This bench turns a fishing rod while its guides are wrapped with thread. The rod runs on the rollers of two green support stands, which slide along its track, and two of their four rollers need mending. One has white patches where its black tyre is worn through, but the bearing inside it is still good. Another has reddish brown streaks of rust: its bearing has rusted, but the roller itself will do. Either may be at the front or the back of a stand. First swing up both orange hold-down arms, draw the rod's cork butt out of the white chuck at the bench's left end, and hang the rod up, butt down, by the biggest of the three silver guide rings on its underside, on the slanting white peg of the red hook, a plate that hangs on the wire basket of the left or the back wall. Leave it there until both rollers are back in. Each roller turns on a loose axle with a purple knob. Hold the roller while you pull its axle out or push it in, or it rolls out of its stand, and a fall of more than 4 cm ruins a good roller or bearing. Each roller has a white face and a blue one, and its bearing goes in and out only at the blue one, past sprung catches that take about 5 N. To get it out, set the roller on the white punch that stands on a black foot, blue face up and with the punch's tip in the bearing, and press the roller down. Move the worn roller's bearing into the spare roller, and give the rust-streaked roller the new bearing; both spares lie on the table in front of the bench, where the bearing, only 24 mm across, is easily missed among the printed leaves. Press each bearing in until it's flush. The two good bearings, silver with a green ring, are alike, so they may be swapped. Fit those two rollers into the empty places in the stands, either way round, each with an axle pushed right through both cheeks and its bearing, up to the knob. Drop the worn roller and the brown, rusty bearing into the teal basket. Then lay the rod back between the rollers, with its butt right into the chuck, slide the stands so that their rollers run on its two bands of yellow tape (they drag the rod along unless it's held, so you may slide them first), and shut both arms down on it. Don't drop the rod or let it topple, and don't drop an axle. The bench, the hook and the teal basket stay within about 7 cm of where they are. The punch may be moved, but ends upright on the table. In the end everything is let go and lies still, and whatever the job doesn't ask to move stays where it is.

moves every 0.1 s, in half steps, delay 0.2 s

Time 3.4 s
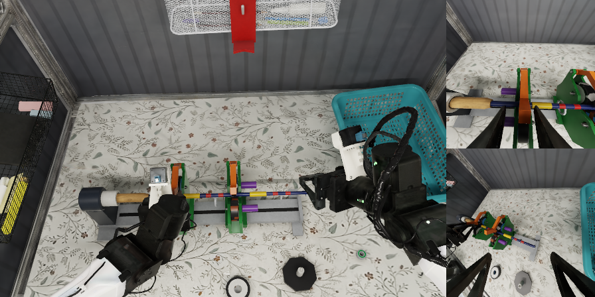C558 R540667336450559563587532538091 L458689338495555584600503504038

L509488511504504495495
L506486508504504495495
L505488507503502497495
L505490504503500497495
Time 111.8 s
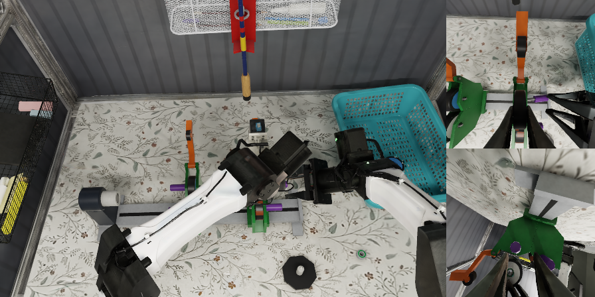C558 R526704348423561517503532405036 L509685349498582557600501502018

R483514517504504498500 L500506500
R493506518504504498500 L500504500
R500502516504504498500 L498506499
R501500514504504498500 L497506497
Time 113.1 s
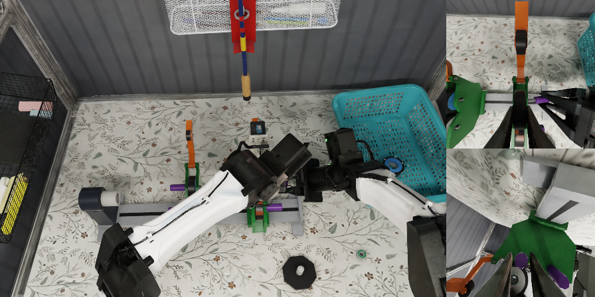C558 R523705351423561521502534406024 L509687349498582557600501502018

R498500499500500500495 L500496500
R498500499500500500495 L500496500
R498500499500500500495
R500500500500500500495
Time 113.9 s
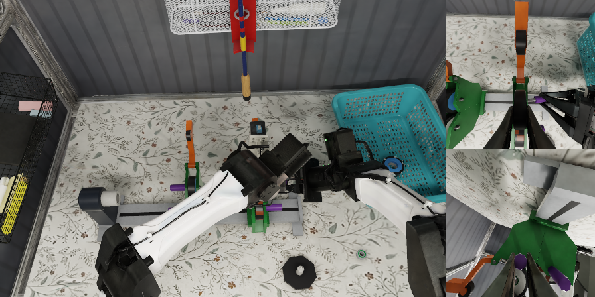C558 R522705351423561521502534406017 L509687349498582557600501502018

R511480502 L497508497
R514474499 L498510499
R514468496 L500506500
R518478495
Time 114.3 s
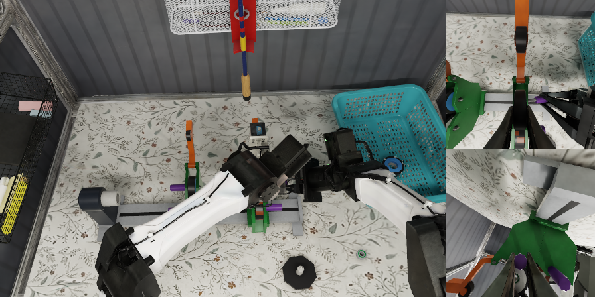C558 R522705351423561521502534406017 L509689349497583556600502502018

R524488494500500500500 L500496500
R522484496 L500494500
R522482496 L500494500
R515480495 L500494500
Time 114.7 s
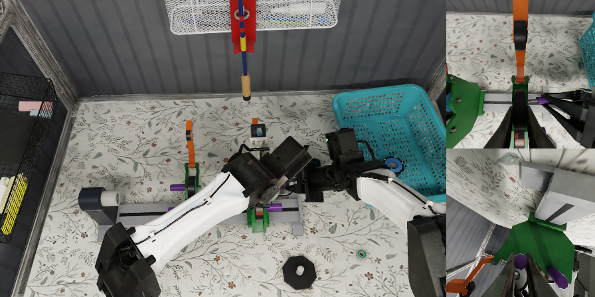C558 R524706350424561520501533405017 L509689349498582557600502502018

R515480495 L500494500
R511478496 L500494500
R510478495 L500494500
R508478497 L500494500
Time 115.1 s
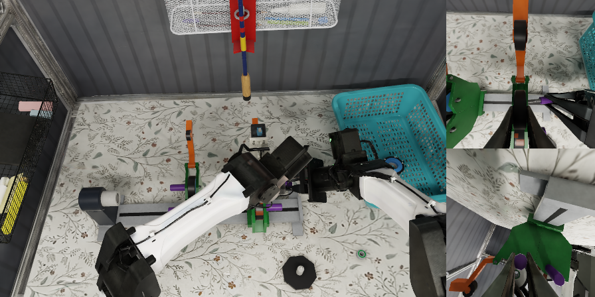C558 R525706350424562520501532405017 L509689349498582557600502502018

R507478495 L500494500
R505480497 L500494500
R500480497505496504500 L500496500
R497482497505496504500 L499496502
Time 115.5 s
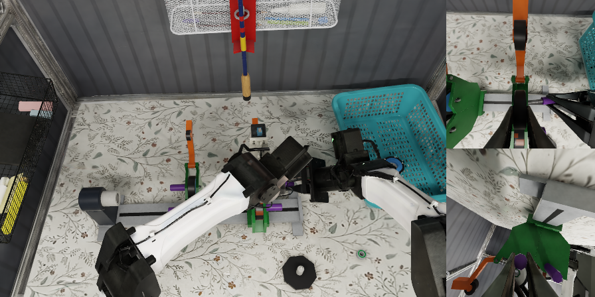C558 R527706350425562520501532405017 L509689349498582557600502502018

R494486500505498504500 L499496502
R493492502 L498496499
R495496503 L497496500
R495496503
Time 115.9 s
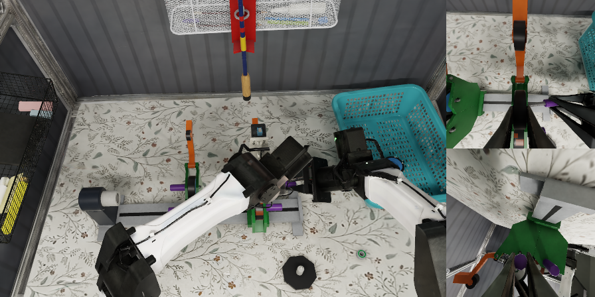C558 R527704349424562521502533406017 L509689349498582557600501502018

R496496505
R496496505 L498504499
R497496503 L500504500
R497498503
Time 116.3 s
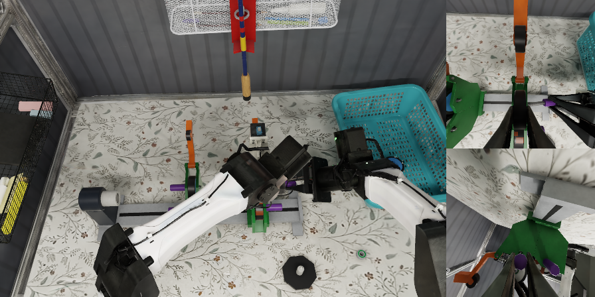C558 R527704350424561521501533406017 L509688349498582557600501502018

hold
hold
hold
hold
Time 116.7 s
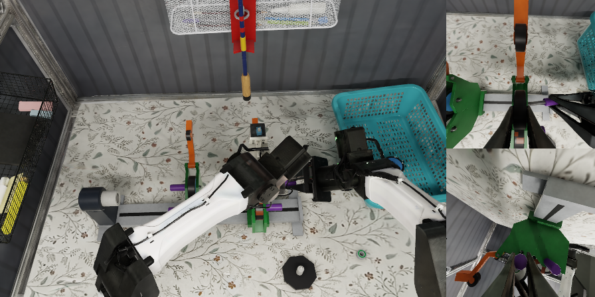C558 R527703350424561521501534406017 L509688349498582557600501502018

hold
hold
hold
hold
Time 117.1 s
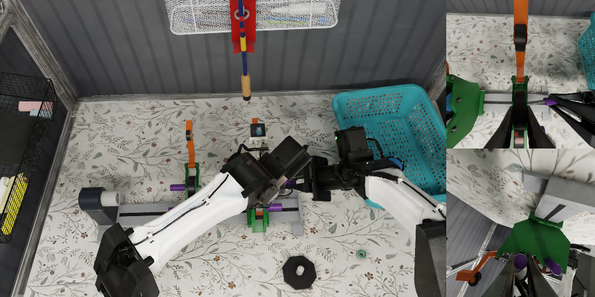C558 R527703350424561522501534406017 L509688349498582557600501502018

R506500500500498500505
R513500501
R513498506
R515502513
R517506520 L498504499
R520512520498504493500 L498504499
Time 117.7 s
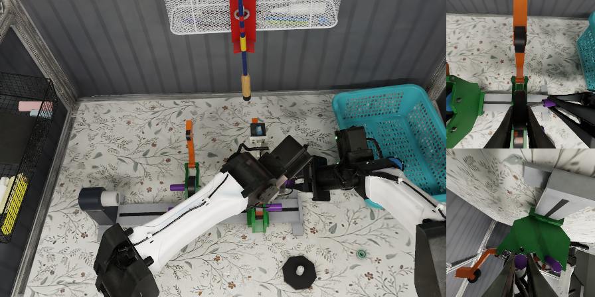C558 R526701350421558521502536407017 L510688349499582557600500502018

R520522517494504492500 L498504499
R518530516489504491500 L498504499
R518532519489504491500 L498504499
R520532517489504491500 L500504500
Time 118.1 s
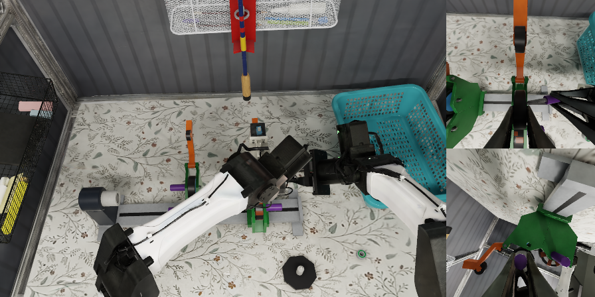C558 R526698353420556522502539408017 L509688349498582557600501502018

R520534507489504491500 L500504500
R521536500488504489500 L500504500
R515536495488502489500 L500504500
R508538494488502489500
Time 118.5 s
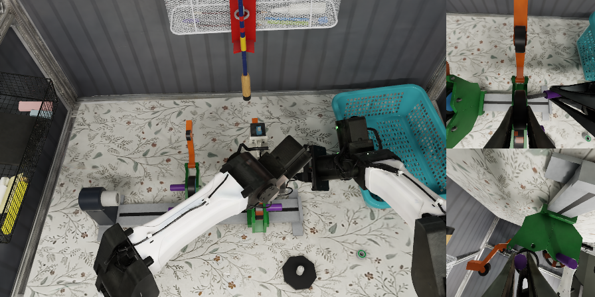C558 R526698355420556522501538408017 L509688349498582557600501502018

R504536495489502491500
R503536497489502491500
R501534498491504489500
R498534499491504489500
R502534501491504489500
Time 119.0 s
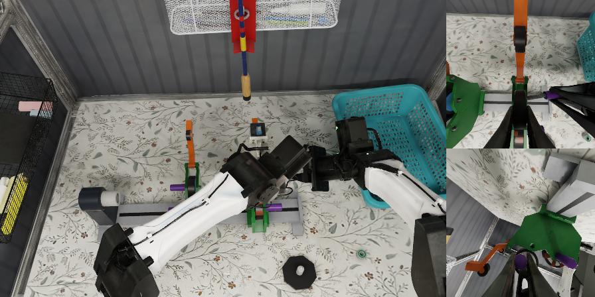C558 R525698355420556521502538408017 L509688349498582557600501502018

R506534502491504489500
R507534504491504489500 L503502503
R507534504492504491500 L503502503
R507534504492504491500 L503502503
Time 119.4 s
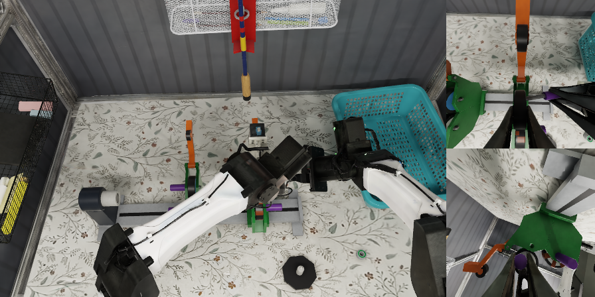C558 R525698354420556521502537407017 L509688349497582557600502502018

R507534504491504489500
R507530504492504491500 L503502503
R507522501495504490500
R507512498497502495500
R505506497
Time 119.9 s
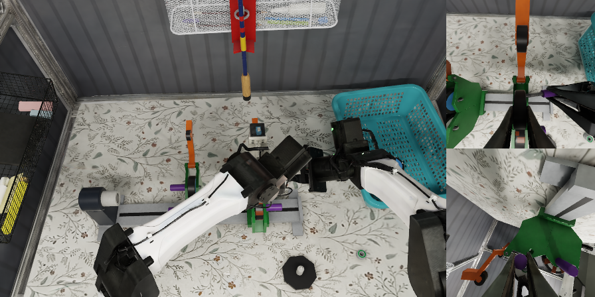C558 R525702355422559521502535406017 L509688349498582557600501502018

R503502497
hold
hold
R510500501
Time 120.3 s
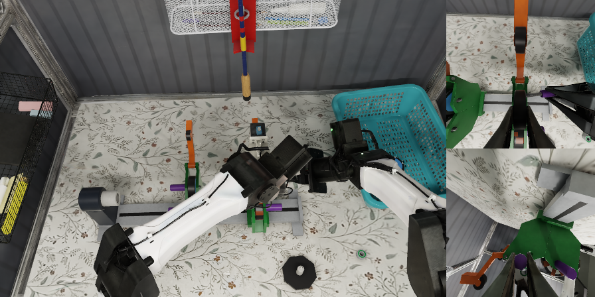C558 R525702355423560520502534406017 L509688349498582557600501502018

R517498502500502500500
R517500496
R514498491
R511498494
R510496495
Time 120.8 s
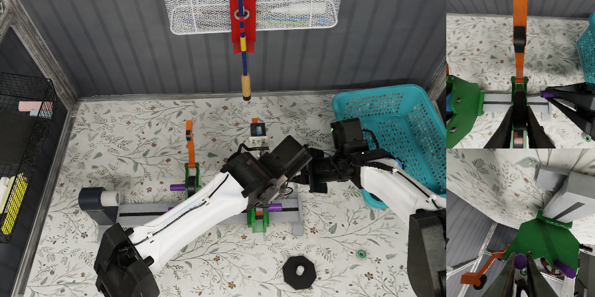C558 R526702355423560520502534406017 L510688349499582557600500502018

R502498494
R497498492500498500500
R494498492
R492498493
R490496494
R488496495
R488496495
R488496495
R490496496
R490496496
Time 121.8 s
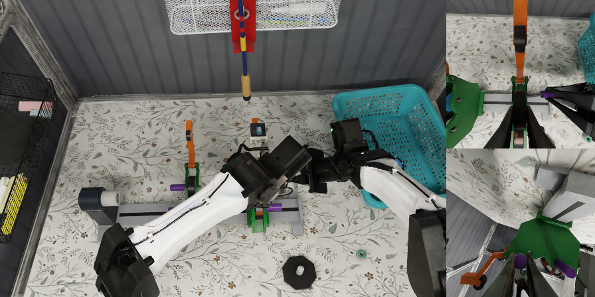C558 R525702355423560520502533406017 L509688349498582557600501502018

R490496496
R490496496
R490496496
R493496496
R494498498
R495498496 L503498500
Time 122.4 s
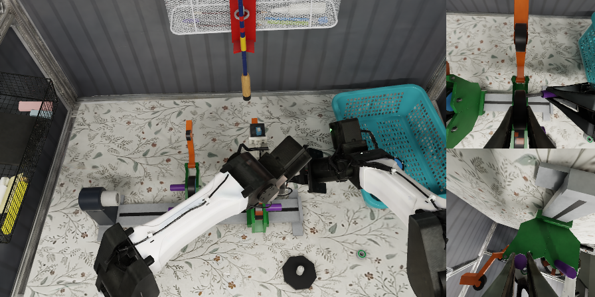C558 R525702355423561520502533406017 L509689349498582557600501502018

R495498496 L503498500
R497498497 L503498500
R497498497 L503498500
R497498497 L504496501
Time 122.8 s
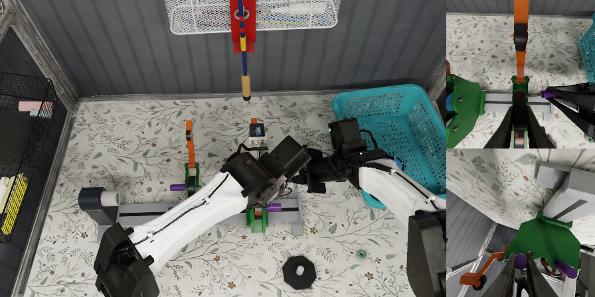C558 R525702355424561521502534406017 L509689349497582557600502502018

R497498497 L504496501
L504496501
L506496500
L504496501
L504496501
L504496501
R510498498499502502500 L504496501
R520498501 L504496501
R524498497 L504496501
R526500491 L504496501
R525500493 L504496501
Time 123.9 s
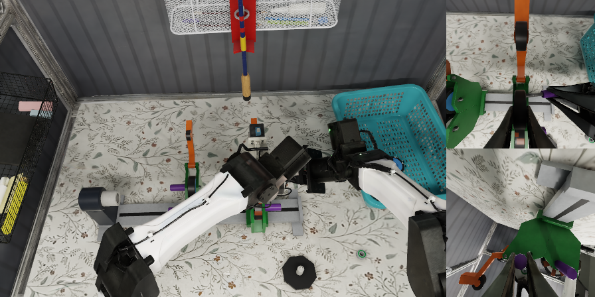C558 R524702354423561521502534406017 L509689349497582557600502502018

R523496498 L502496501
R514496502 L502496501
R507498501500500500500 L502496501
R504498501 L502496501
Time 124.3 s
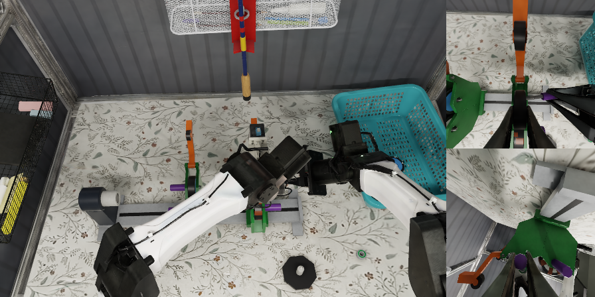C558 R525702353423560520502534406017 L509689349497582557600502502018

R500496503 L502496501
R497496503 L502496501
R495496503
R496496505
R497496503 L502496501
R497496503 L503498500
R497496503 L503498500
R497496503
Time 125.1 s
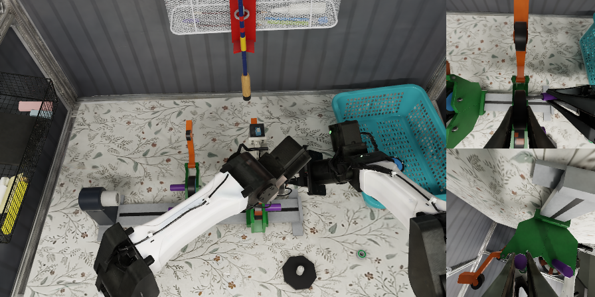C558 R524702353423561520502534406017 L509689349497582557600502502018

R497496503
R497496503
R497496503
R497496503
R497496503
R499498502 L503498500
L503498500
L503498500
L503498500
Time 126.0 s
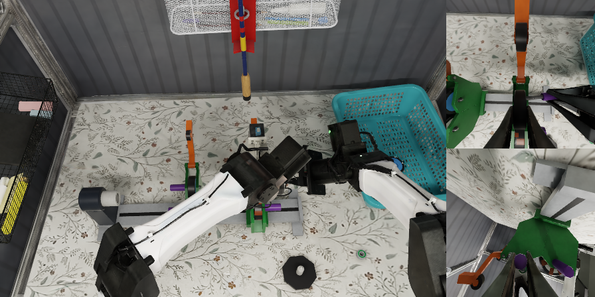C558 R524702353423561520502534406017 L508689349497582557600502502018

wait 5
R512496505
R523494507502502501500
R532494506
R539496504
R533504492499504492500
R528512480497508482500
R528514477498512475500
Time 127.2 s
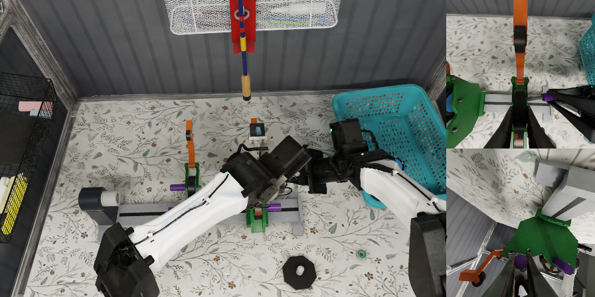C558 R525701353423560520503535406017 L509688350497582558600501502018

R531516477499516467500
R532522475496516468500
R532528475495516469500
R527530478491514476500
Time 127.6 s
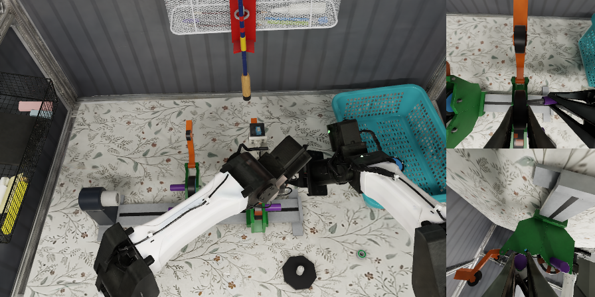C558 R525700352430567524504538408017 L509688350497582558600501502018

R523528486492512482500
R522526490492510488500
R522524490492510491500
R524524491492508491500
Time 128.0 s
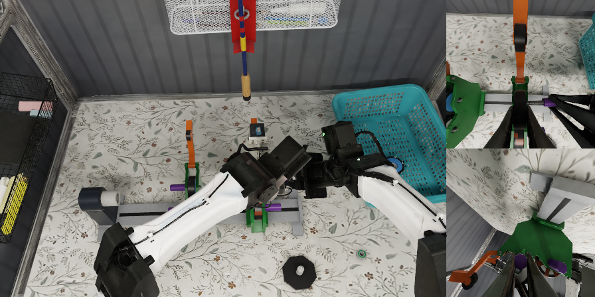C558 R525700351435571526504538408017 L509689350497582557600502502018

R524524491492508491500
R524524491494508492500
R524524491492508491500
R524524491494508492500
R521524492494506492500
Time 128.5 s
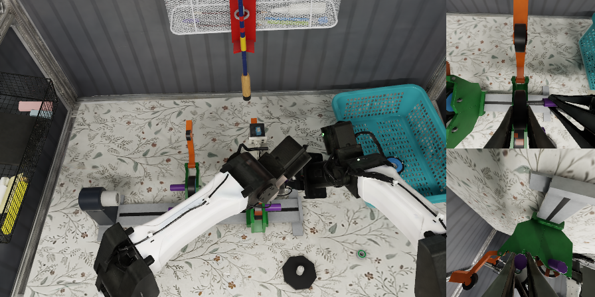C558 R525700351435571527503538407017 L509689350497582557600502502018

R518522492494504492500
R518520495494504492500
R517520493494504492500
R517520493494504492500
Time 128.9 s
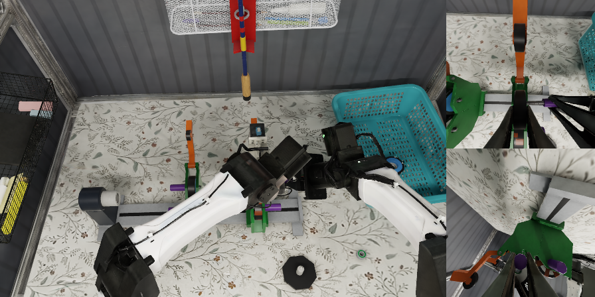C558 R525700350435571528503538408017 L509689349498582557600501502018

R515520495494504492500
R512518495492502493500
R511518494494502495500
R511518494494502495500
R511518494494502495500
R508516494494502495500
R507514495495500496500
R504512495
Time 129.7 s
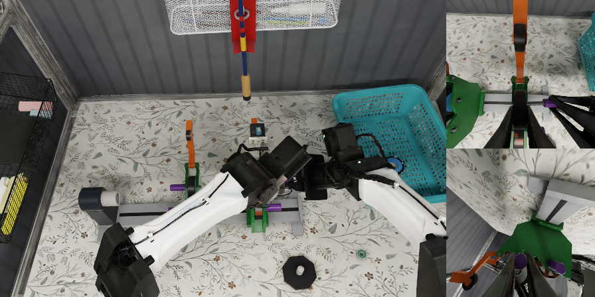C558 R527701350437573527502537407017 L509689349498582557600501502018

R498506499
R480472517511496512500
R471444536521496518500
R470442537523496520500
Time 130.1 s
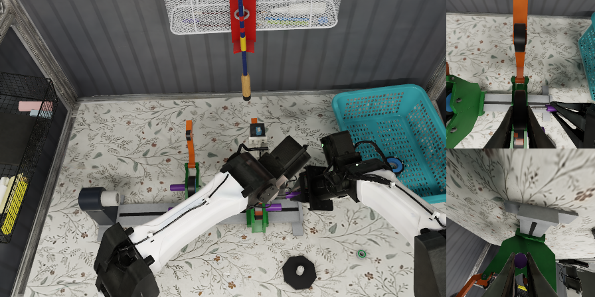C558 R531710345446582519504525403017 L509689349498582557600501502018

R471444536521496518500
R477452530520496517500
R483464520514498512500
R491476511509500508500
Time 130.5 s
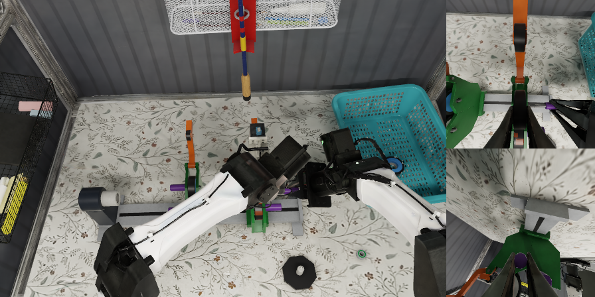C558 R529706348441577523503531405017 L509689349498582557600501502018

R496488505
R499496502
hold
hold
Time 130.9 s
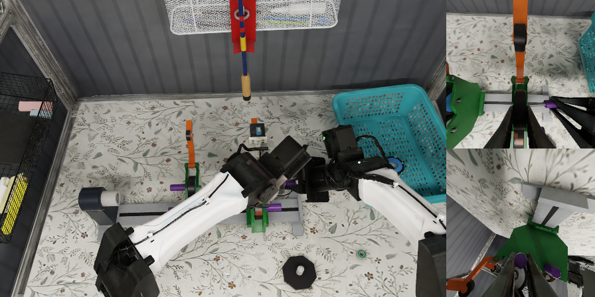C558 R527703349438574526503535406017 L509689349498582557600501502018

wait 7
R507506501
R513510503498502499500
R510510504
R509512505
R507514501
R506514500
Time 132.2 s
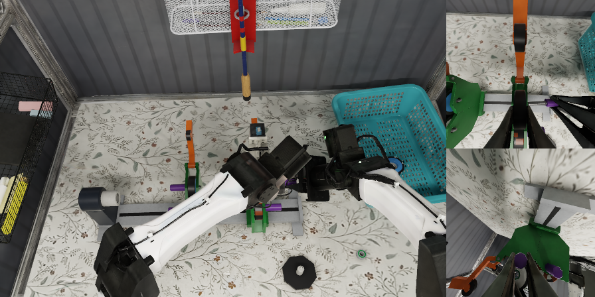C558 R528703350438574527502536407017 L509689349498582557600501502018

R506514500
R506514500
R506514500
R506514500
R506514500
R504514498
R503514497
R501510496
R500506497
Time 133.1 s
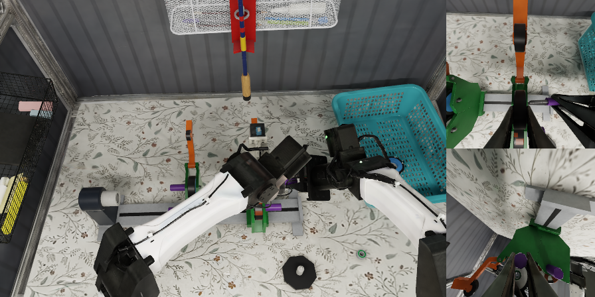C558 R528703351438574527501535407017 L509689349498582557600501502018

hold
hold
hold
hold
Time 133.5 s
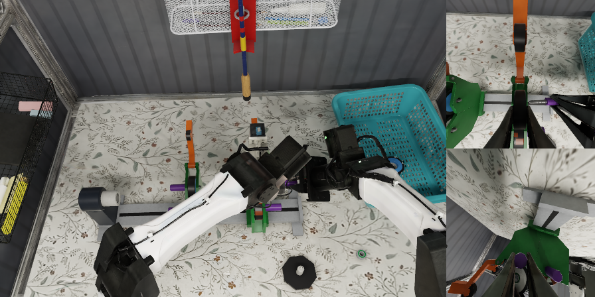C558 R528704350439574526501534406017 L509689349498582557600501502018

hold
R493498499500498500500
R487498497
R483498498
R484496500
R482496500
R483496501
R486496504
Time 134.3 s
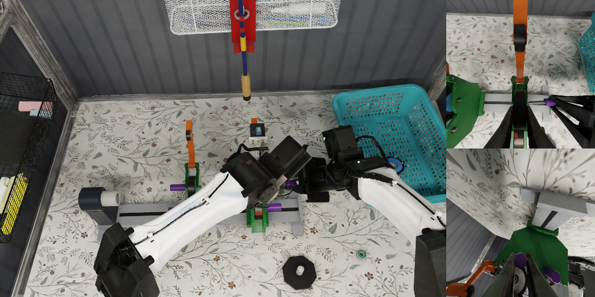C558 R527705350438575525503534406017 L509689349498582557600501502018

R488496505
R489494504
R489494504
R489494504
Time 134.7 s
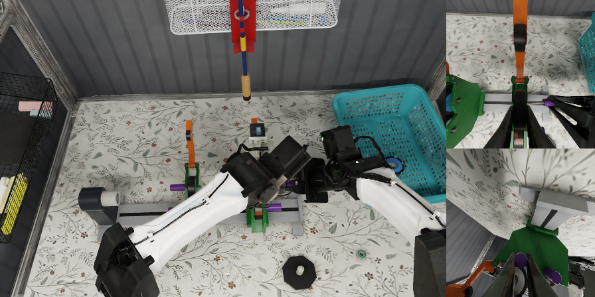C558 R527705350439575525502533406017 L509689349498582557600501502018

R489494504
R490494502
R494496500
R497496500
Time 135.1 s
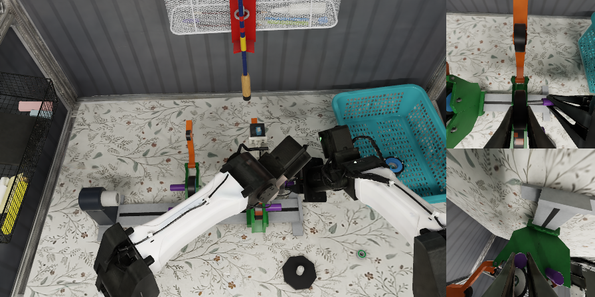C558 R526705350439575526502534406017 L509689349498582557600501502018

R497496500
R497496500
R497496500
R497496500
hold
R497496500
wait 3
R501502498501496508509
R505506497498496514500
R504504495497492521500
R501502493498490527500
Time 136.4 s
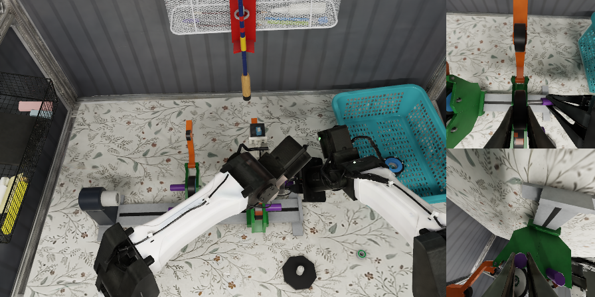C558 R526705350438574525502534406017 L509689349498582557600501502018

R500492494500490527500
R500486497503490527500
R500486497503492521500
R500488497502494515500
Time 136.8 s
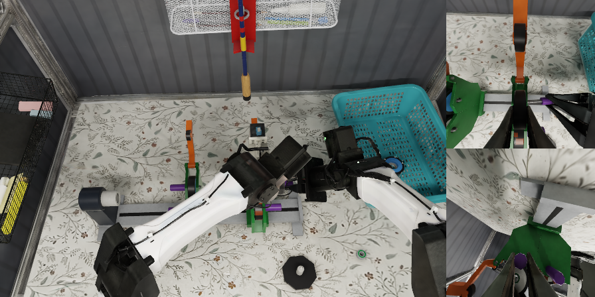C558 R526704350430568522501532405017 L509689349498582557600501502018

R500490497504494511500
R500494500505496510500
R501494498505496507500
R503496500503498505500
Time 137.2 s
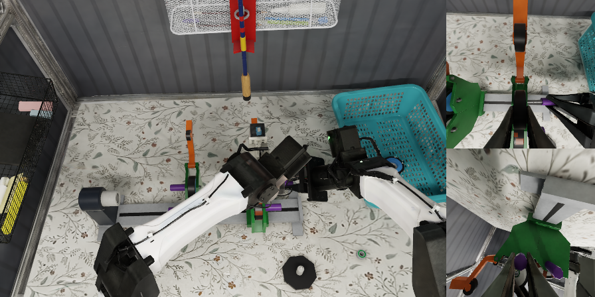C558 R525704350427566521502532405017 L509689349498582557600501502018

R506498500
R506500500
R506502500
R504502501
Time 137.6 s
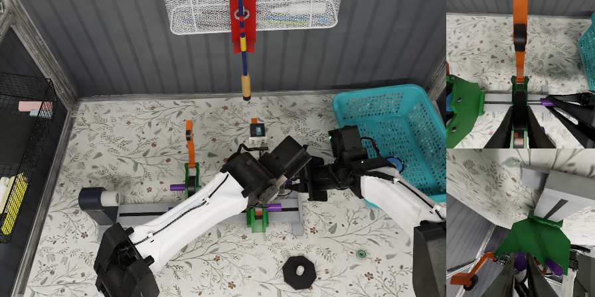C558 R525703350425563521502533406017 L509689349498582557600501502018

R504504501
R504504501
R504502501
R507504501500502497505
R508504499
R508504499
